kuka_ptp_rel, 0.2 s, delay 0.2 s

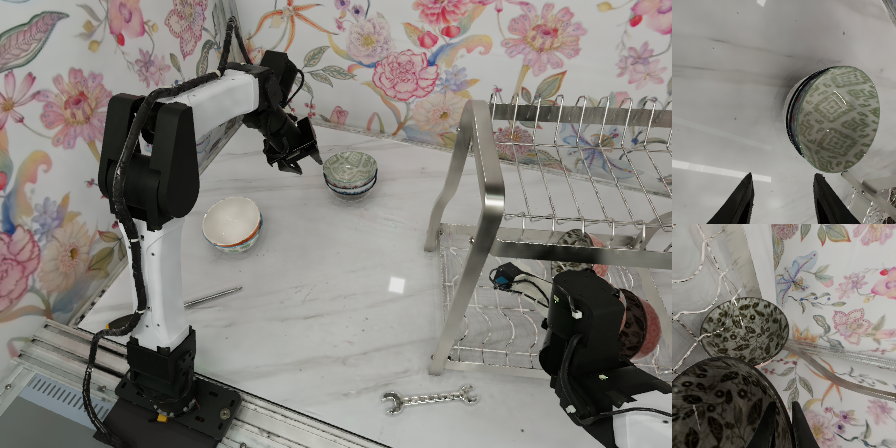R joints 31 64 21 20 44 -77, 326 -245 167, 93 -24 -29, 29 -2 96, 12. L joints 1 115 97 -52 17 -34, 467 264 127, 33 -28 -90, 45 -79 42, 44. Camera -130 -29 717, 60 24 -76, 34 -94 -2

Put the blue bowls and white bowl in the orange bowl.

R: PTP_REL {A1 1.05, A2 4.64, A3 -0.95, A4 5.86, A5 2.38, A6 -0.33}
R: GRIP(0.0)
L: PTP_REL {A1 -0.77, A2 3.44, A3 0.61, A4 2.88, A5 -0.25, A6 -0.73}
L: GRIP(43.8)
